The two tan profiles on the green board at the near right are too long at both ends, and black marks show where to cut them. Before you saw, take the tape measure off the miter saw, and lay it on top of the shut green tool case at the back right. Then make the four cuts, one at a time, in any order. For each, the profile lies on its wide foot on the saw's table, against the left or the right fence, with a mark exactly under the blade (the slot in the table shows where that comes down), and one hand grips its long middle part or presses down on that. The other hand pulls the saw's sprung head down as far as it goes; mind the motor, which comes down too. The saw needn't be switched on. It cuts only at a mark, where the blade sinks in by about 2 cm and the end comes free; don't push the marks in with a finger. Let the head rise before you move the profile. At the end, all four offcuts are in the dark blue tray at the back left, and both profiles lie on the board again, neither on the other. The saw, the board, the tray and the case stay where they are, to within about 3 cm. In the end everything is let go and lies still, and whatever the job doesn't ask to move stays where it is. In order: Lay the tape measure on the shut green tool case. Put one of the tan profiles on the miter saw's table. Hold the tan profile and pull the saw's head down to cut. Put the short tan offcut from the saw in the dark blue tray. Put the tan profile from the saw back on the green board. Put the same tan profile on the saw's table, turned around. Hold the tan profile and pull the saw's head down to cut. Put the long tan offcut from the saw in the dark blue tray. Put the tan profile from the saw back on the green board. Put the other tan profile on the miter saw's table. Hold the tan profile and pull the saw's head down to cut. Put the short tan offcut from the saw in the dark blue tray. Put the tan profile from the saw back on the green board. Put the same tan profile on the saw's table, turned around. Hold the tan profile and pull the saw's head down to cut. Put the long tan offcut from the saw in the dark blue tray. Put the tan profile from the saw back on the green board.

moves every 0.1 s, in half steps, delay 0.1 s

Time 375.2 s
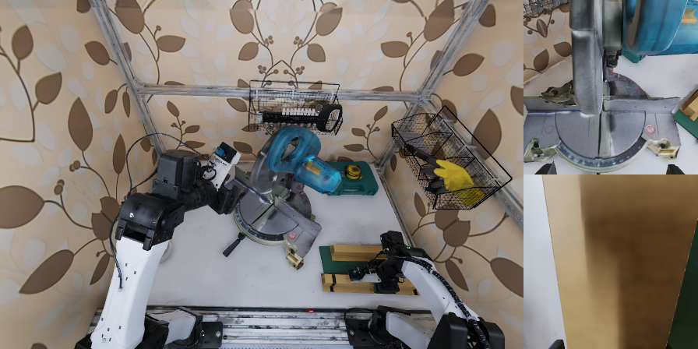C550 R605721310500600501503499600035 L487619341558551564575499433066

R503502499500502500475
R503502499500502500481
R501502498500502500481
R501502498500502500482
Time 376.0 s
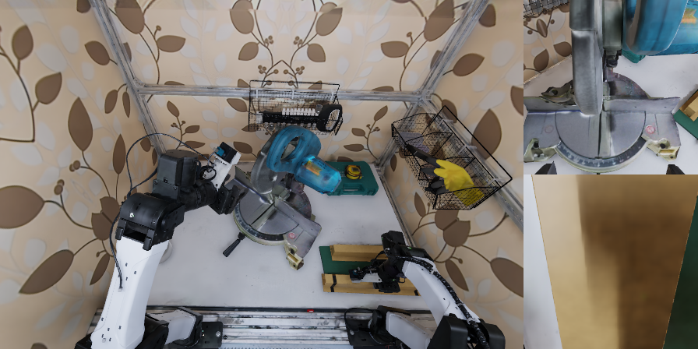C550 R606719310500600500504500600030 L487619341558551564575499433066

R471376508500506500490
R443410499494512501490
R423446491487516501490
R418466495487526501490
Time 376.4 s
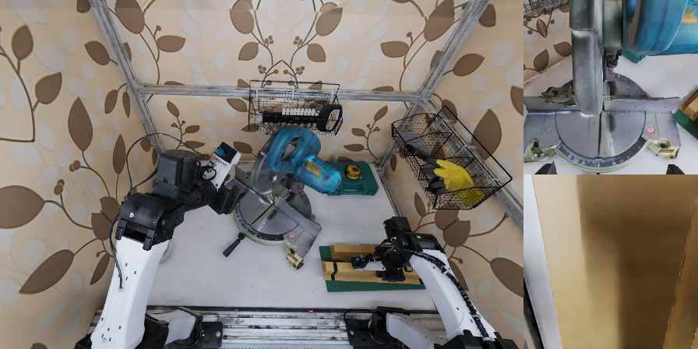C550 R601702314500600505504495600030 L487619341558551564574499433066

R418476509494534501490
R417482518498536499490
R436484518502532501490
R433482526504532500490
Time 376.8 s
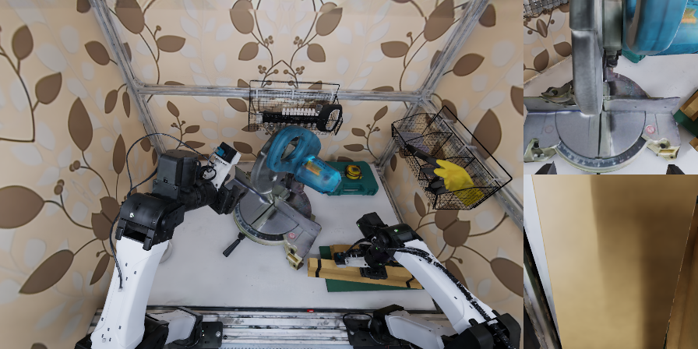C550 R588701314501600499512501599030 L487619341558551564574499433066

R426482531506532502490
R408482536506530502490
R425484532508526503490
R426484533508528503490
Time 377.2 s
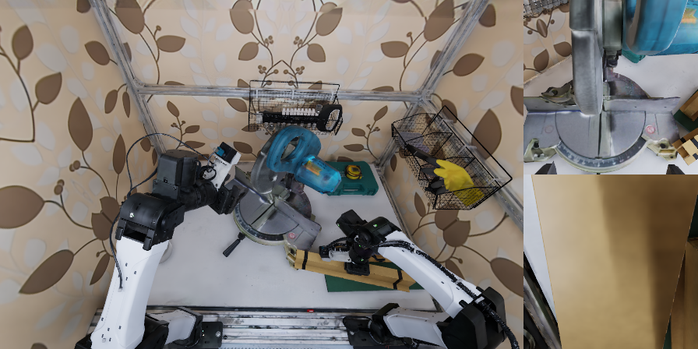C550 R575701317502600498524502597030 L487619341558551564574499433066

R422484536508530503490
R408484540508530503490
R423486534508524505490
R426486538508526505490
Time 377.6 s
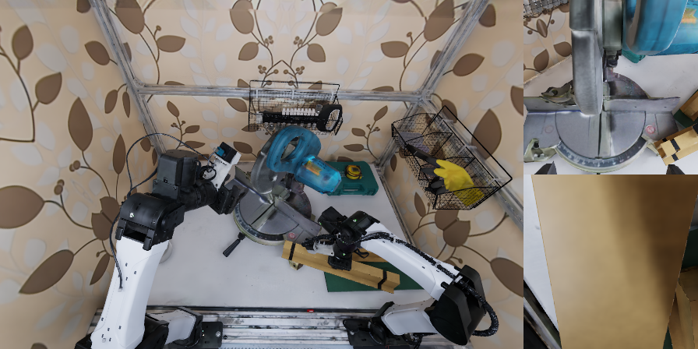C550 R566701321503600498534501594030 L487619341558551564574499433066

R425484542507528504490
R410486552507530504490
R426486541505524503490
R430488543507526504490
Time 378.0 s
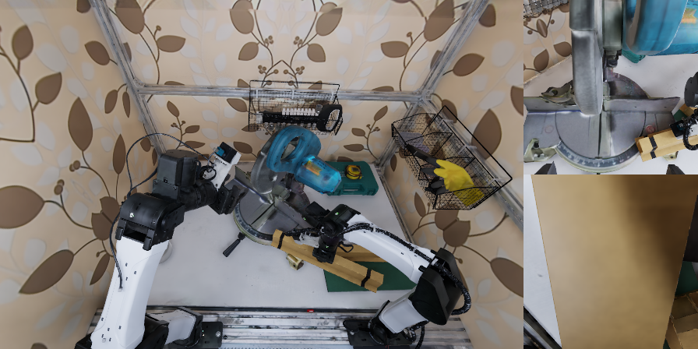C550 R554702328502600499547500588030 L487619341558551564574499433066

R429486547505528503490
R418488557505532503490
R434490543503526502490
R440498538503526502490
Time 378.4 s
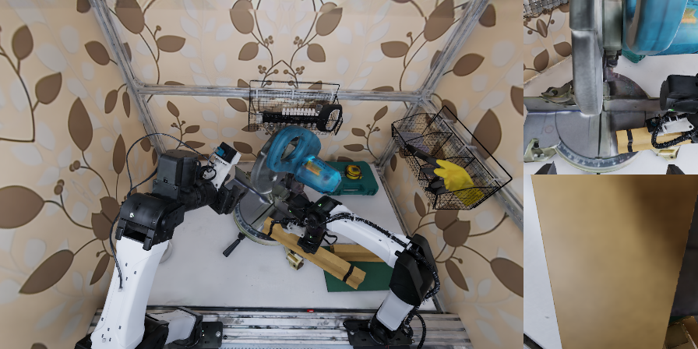C550 R544702336502600500559499581030 L487619341558551564574499433066

R443502537502526501490
R451508528503518502490
R467512514503510502490
R484504499
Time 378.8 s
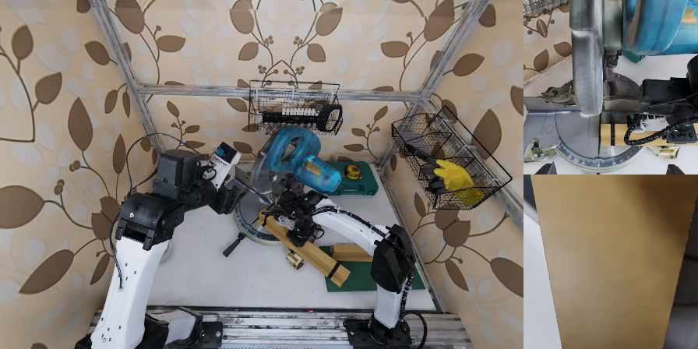C550 R538705341501600500567499574030 L487619341558551564574499433066

R488504497
R489502495502500501533
R489502495500500500533
R489502495500500500525
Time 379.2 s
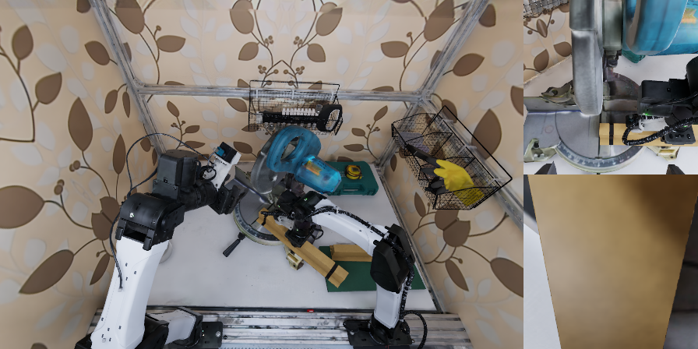C550 R538705341501600500568499573061 L487619341558551564574499433066

R489500495
R489500495
R489500495
R491500496
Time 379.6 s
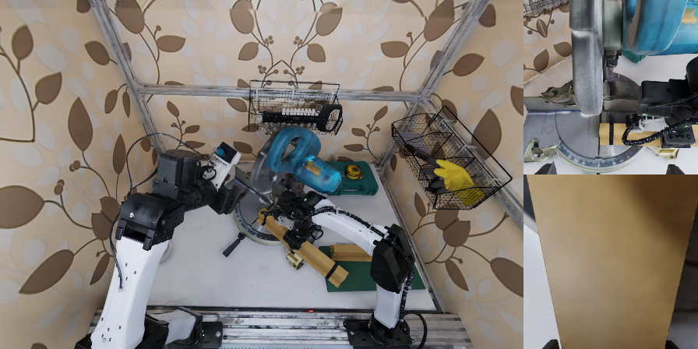C550 R537705341501600500568499573062 L487619341558551564574499433066

R501490491506498506500
R510478488511498512500
R531470470523500524500
R543456463532500535500
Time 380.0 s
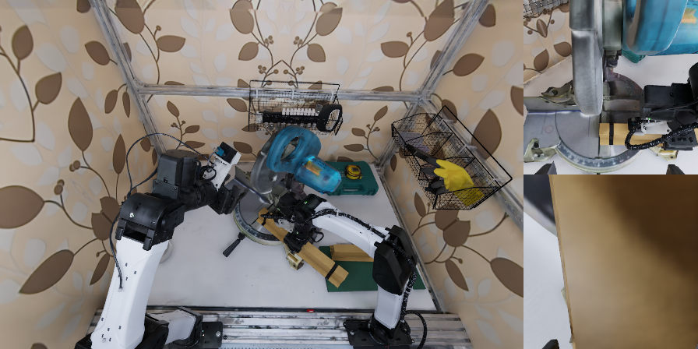C550 R539706338500600501568499574062 L487619341558551564574499433066

R545458463540500542500
R535466475544500547500
R526482486544498547500
R519488493544498547500
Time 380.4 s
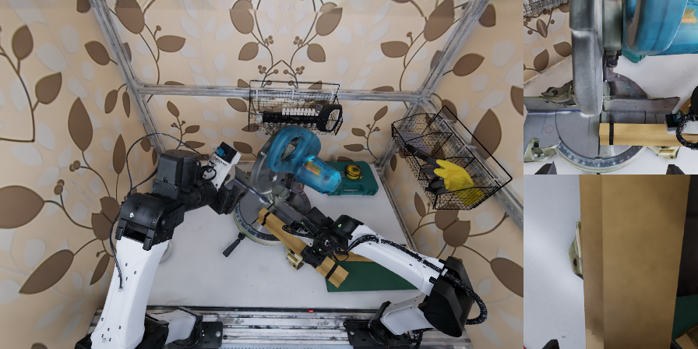C550 R550703327482597518568499573062 L487619341558551564574499433066

R512486500546498546500
R507484504546496546500
R496480514537496535500
R495478516533496533500
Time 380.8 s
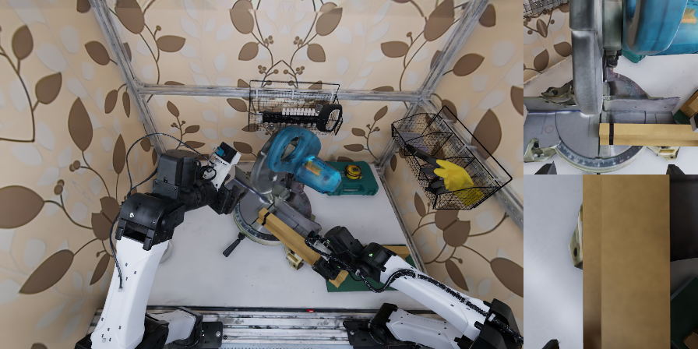C550 R555704322464587534569500573062 L487619341558551564574499433066

R493480515533496530500
R503486507531498529500
R499480509525498523500
R494478513525498523500
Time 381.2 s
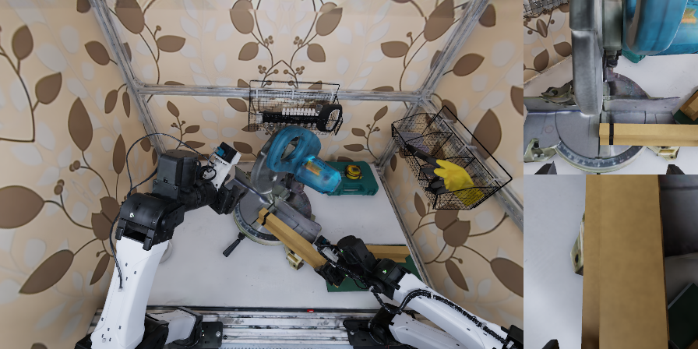C550 R556704321455578542569501573062 L487619341558551564574499433066

R495482511525498521500
R502486504526498522500
R504482505527498524500
R501480510525498521500
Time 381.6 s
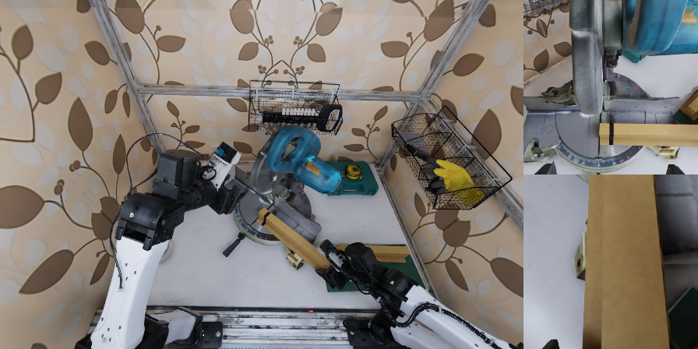C550 R557705320448571548569501572062 L487619341558551564574499433066

R497480512519496515500
R492482512513496509500
R492484512510496506500
R494486513511498505500
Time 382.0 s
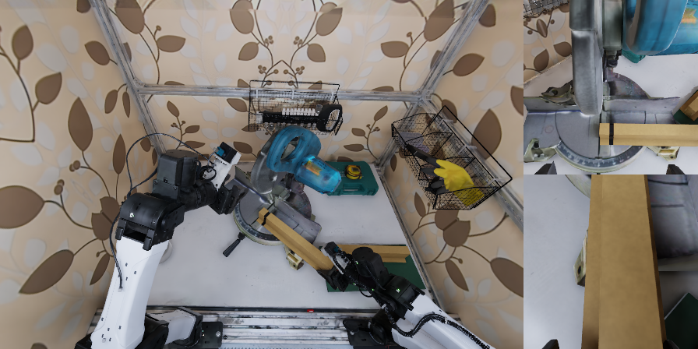C550 R557703320445567551569501573062 L487619341558551564574499433066

R495486511511498505500
R498488511509500504500
R497490508508500503500
R500494504
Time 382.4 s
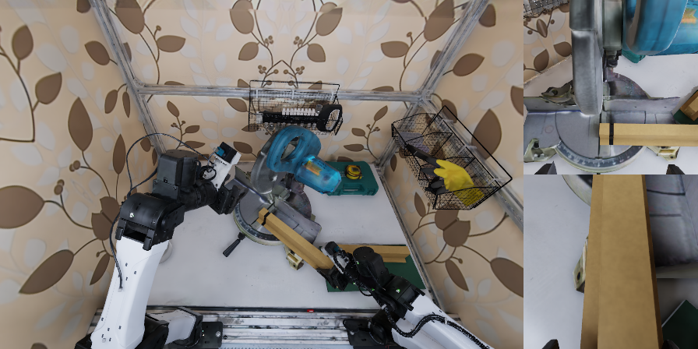C550 R556702322444563553568499573062 L487619341558551564574499433066

R499498502
hold
hold
hold
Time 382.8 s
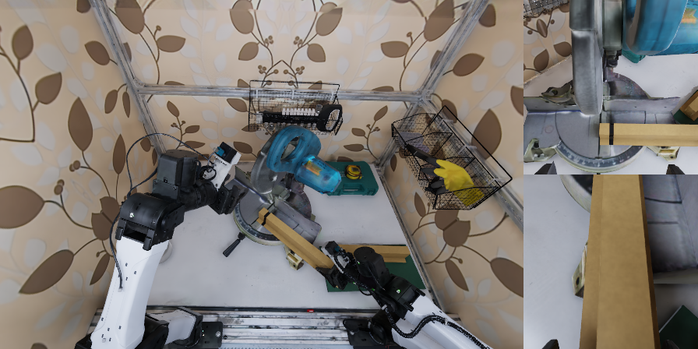C550 R556702322443562554568499573062 L487619341558551564574499433066

R502502501498500499460
R502502501498500499460
R501502498498500499467
R499502497498500499481
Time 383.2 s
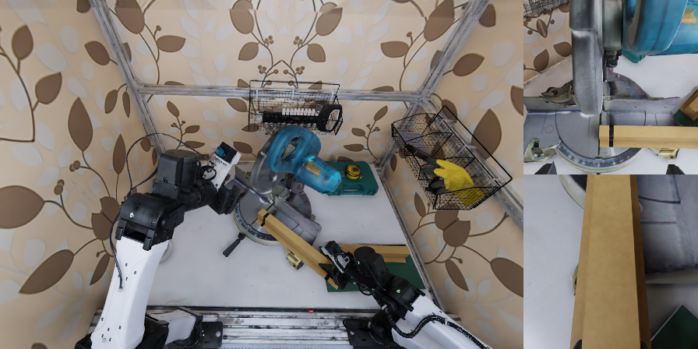C550 R556702322443562554568499573030 L487619341558551564574499433066

R499502497498500499481
R501502498498500499481
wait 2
R502492501499500502490 L512488508506500494500
R501482503501500503490 L525474513512500489500
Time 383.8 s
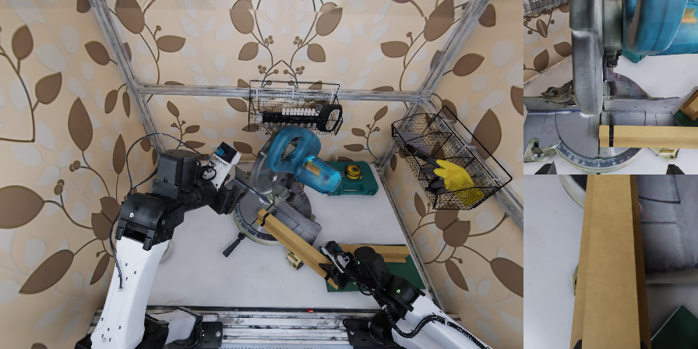C550 R556702322443562554568499573030 L487618341558550564574500433066

R502476515502500504490 L543456523519500481500
R502470530504500505490 L554442527523498475500
R501468536506500506490 L547442527523498475500
R500470548507500504490 L548436533524496473500
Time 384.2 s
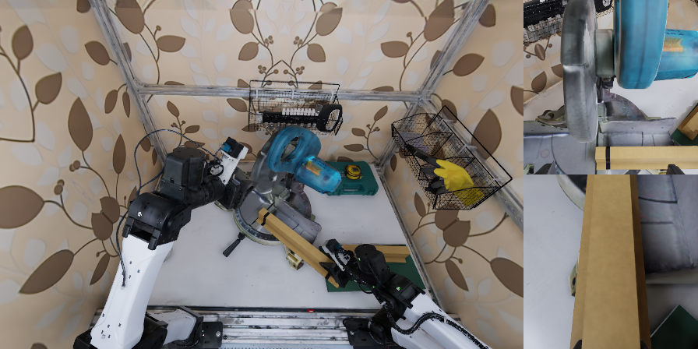C550 R558701325444563553569500573030 L495612344563539567573501431066

R498472556508498505490 L550430537527494472500
R498472558508498505490 L549434534524496473500
R498478551508496505490 L555446547521496475496
R497480541508496503490 L557456556517494478500
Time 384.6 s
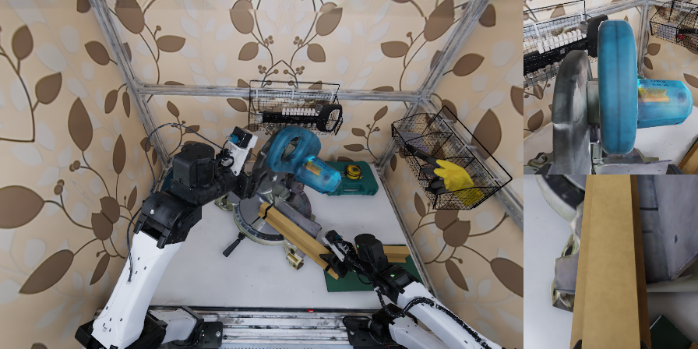C550 R558701332444564552569501572030 L503603348567522571573501431065

R498486532506496502490 L560464558515496481500
R498486522506496502490 L544470542510496485500
R497486515505498503490 L531470537509496487500
R497486508 L525466528509496489500
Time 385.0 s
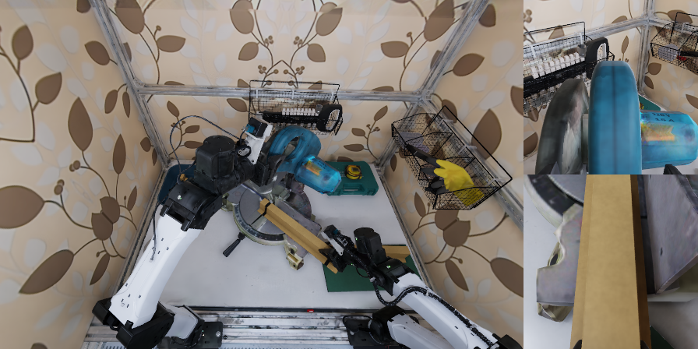C550 R559702335444564552568500573030 L511603356567517572573500432063

R497486508 L524470525506498490500
R497486508 L524482525504498493500
R497486508 L522490521
R497486508 L518492516
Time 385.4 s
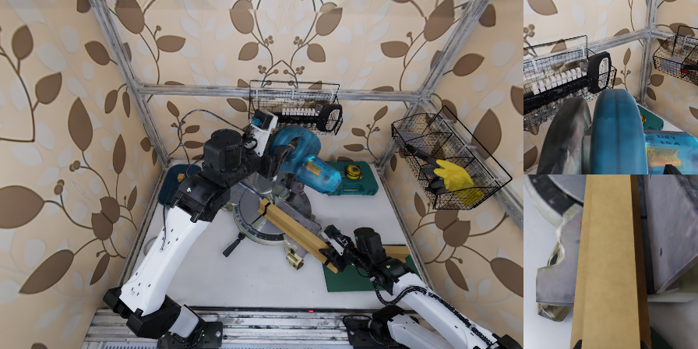C550 R559702335444564552568500573030 L515600361567513573574501433063

R496486507 L516490512
R496486507 L514488511
R496486507 L516490512
R496486507 L516492512
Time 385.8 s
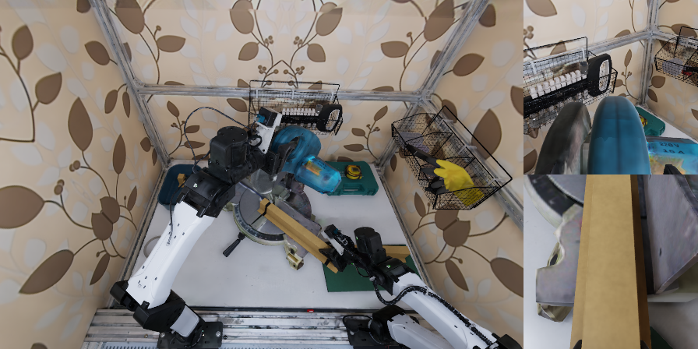C550 R559702335444564552568500573030 L517599363567512574574501433063

R496488507 L511494509
R497488505 L507494504
R497488505 L504492500
R497488505 L504492498
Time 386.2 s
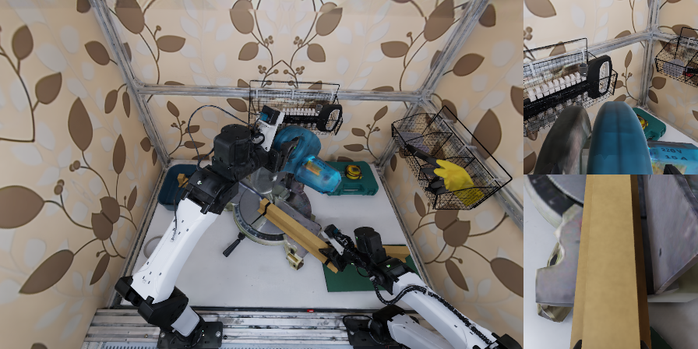C550 R559701335444564552568500573030 L518599364567512574574501433063

R497488505 L504492498
R497488505 L503492499
R497488505 L503494499
R497490505 L502496501
R498492503
R498492503
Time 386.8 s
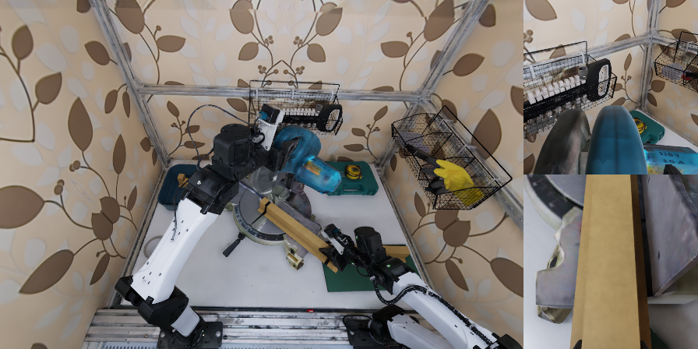C550 R559701335444564552568500573030 L519598364567511574574500433063

R498492503
R498494503
R498494503
R498494503
R499496502
hold
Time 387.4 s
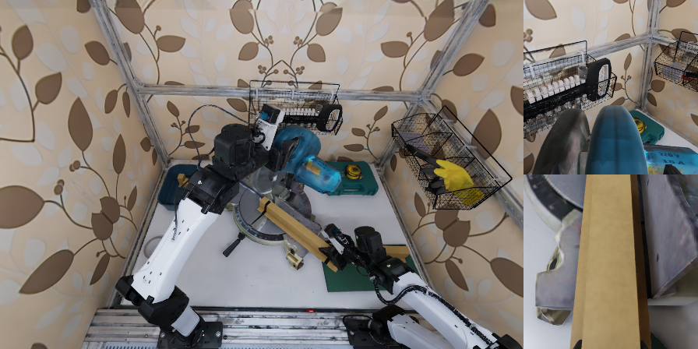C550 R559700336443563553568500573030 L519599364567511574574500433063

hold
hold
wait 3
R500504500 L507502507500500500493
R502508501498500499490 L513502513500500500493
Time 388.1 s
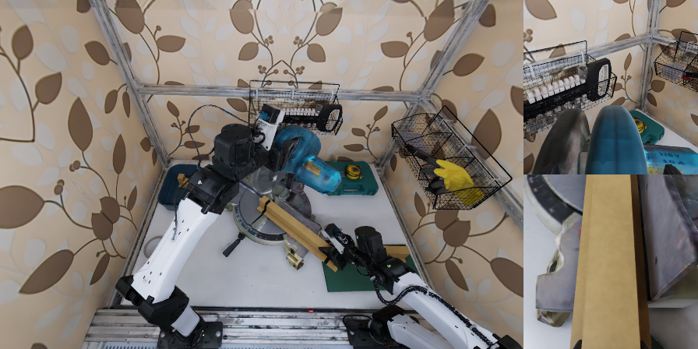C550 R558700336443563553568499573030 L519598364567511574574500433060

R503514502 L519504522499500502490
R505522503496500495490 L520506525499500502494
R503524502496500495490 L514508516499500502482
R504524500496500495490 L506512509496500502482
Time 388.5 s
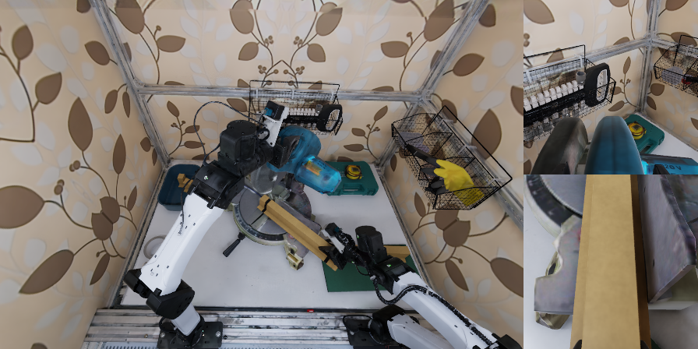C550 R558700337443563553568500573030 L522597367568509573573500432044

R506518499 L501516510496498502482
R506518499 L500520512495498504482
R506518499 L504526512496500507482
R504518498 L502526511494500506491
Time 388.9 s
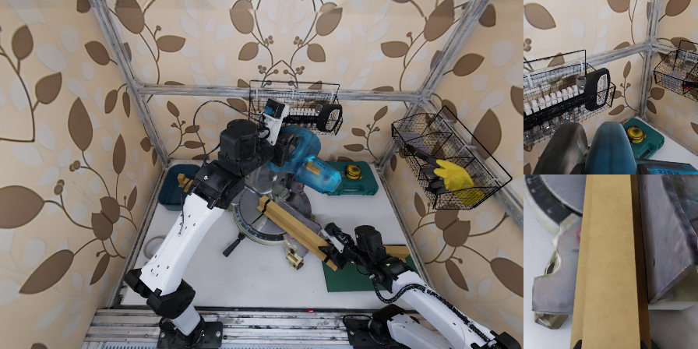C550 R558700337443562553568500574030 L522596367567508574574499433031

R505518496 L505524510494500506491
R505516496 L495532497499500502491
R505516496 L485540483503500499490
R505512496 L468554465509502494490
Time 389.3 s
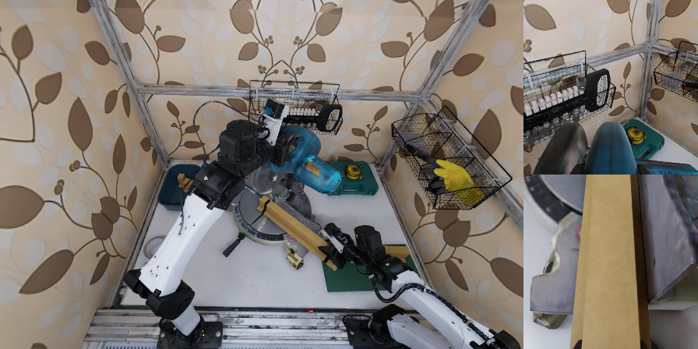C550 R559702337443563553568500574030 L521596366567504574575500433030

R504508498 L458566454510502492490
R504506498 L451572450511502490490
R504506498 L453574451512502489490
R504506498 L455578452512502489490
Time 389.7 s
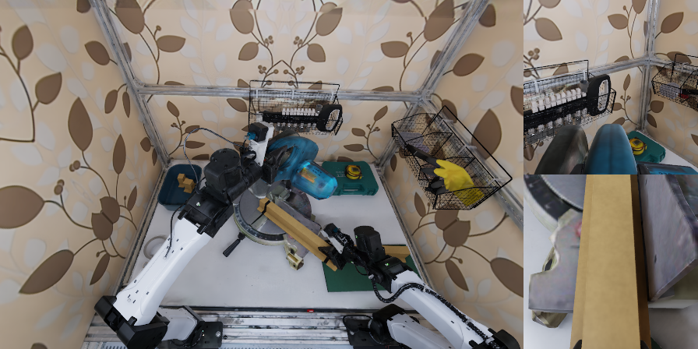C550 R559702337443563553568500574030 L514603358566491574574500433030

R504506498 L455582452512502489490
R504506498 L455586455512502489490
R504506498 L459588457512502489490
R504506498 L459590457512502489490
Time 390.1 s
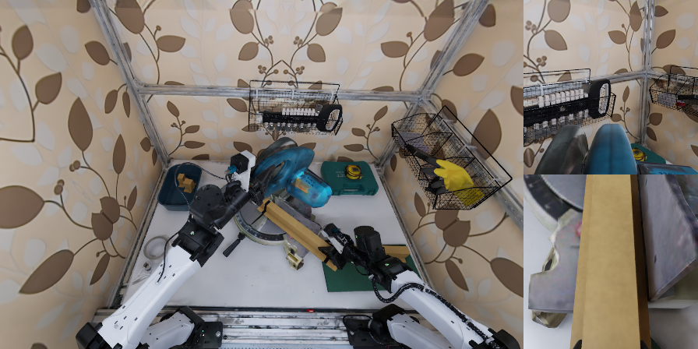C550 R559702337443563553568499574030 L506613350565476572574500433030

R504506498 L463590462512502489490
R504506498 L466588464512502489490
R504506498 L472578473508502491490
R502506497 L478566479504502493490
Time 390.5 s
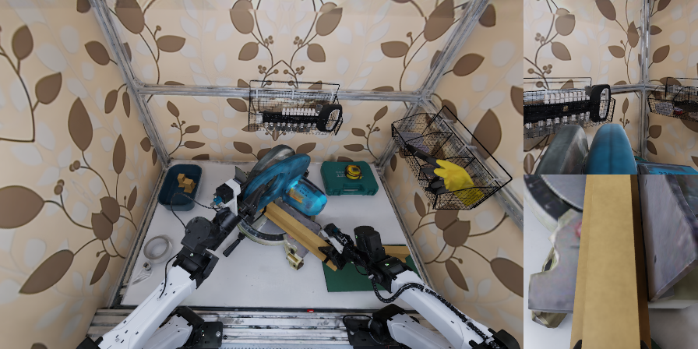C550 R559702337443563553568499574030 L501622344562464569574500433030

R502506497 L483556482503502495490
R502506497 L484556485503502495490
R502506497 L484558485503502495490
R502506497 L484554485503502495490
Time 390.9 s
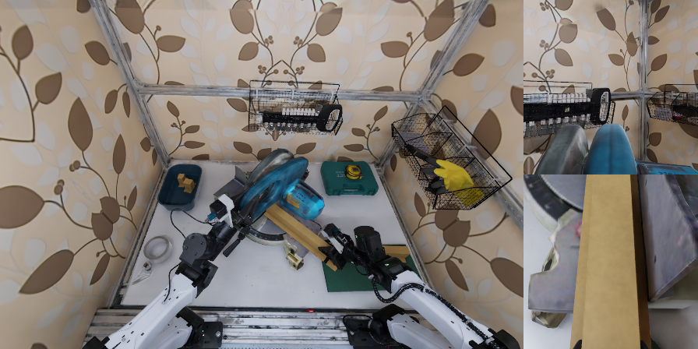C550 R559702337443563553567499574030 L498628340560456567574500433030

R500506496 L483552482504502493490
R500506496 L483552482504502493490
R500506496 L483552482506500494490
R500506496 L485552483506500494490
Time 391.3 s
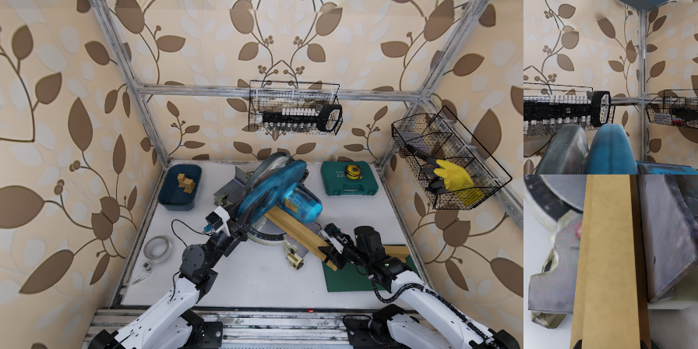C550 R559702337443563553567499574030 L495634338558450564574500433030

R502506497 L484552485504502493490
R500506496 L484552485505502492490
R500506496 L489540488
R502506497 L493526493
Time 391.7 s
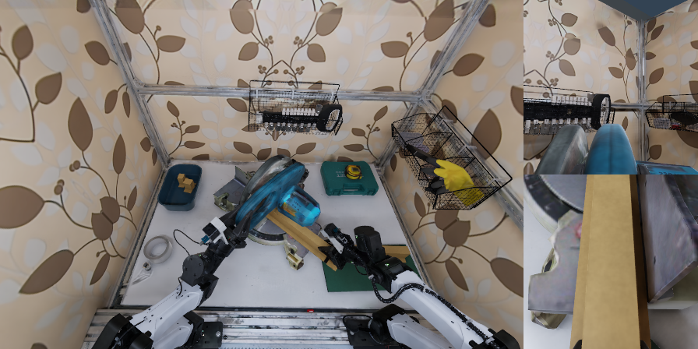C550 R559702337443563553568499574030 L493639336555444561574500433030

R502506497 L495520497
R500506496 L495522497
R500506496 L504504505489500510490
R502506497 L512486515483500515490
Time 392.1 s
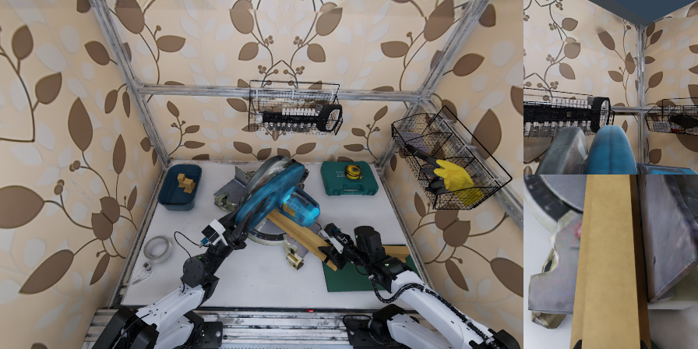C550 R559701337443563553568499574030 L493639336555443561574500433030

R502506497 L524466530474500522490
R502506497 L532454539469500526490
R502506497 L537450543466500528490
R502506497 L528476534472500522490
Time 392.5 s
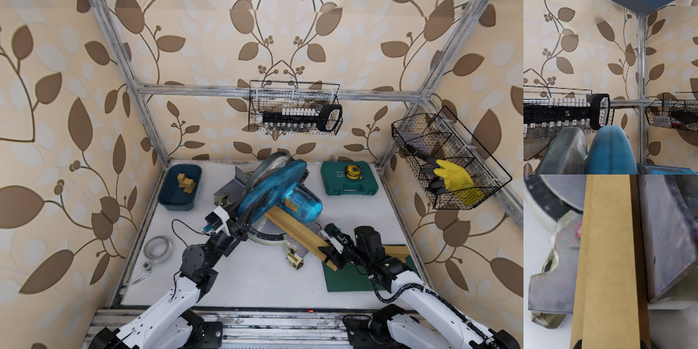C550 R559701337443563553568499574030 L497629340560453565574500432030

R502506497 L528478534473500523490
R500506496 L529478536473500523490
R502506497 L535462542469500526490
R502506497 L525476528474500522490
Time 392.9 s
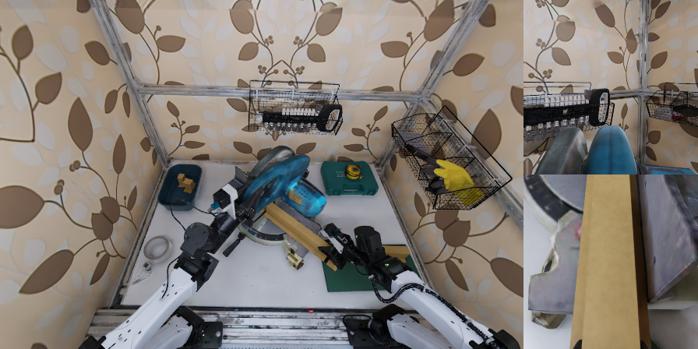C550 R559701337443563553568499574030 L502619345563465569574500432030

R502506497 L525480528474500522490
R502504497 L531486537473500523490
R500504496 L537474543469500526490
R500504496 L526490531474500522490
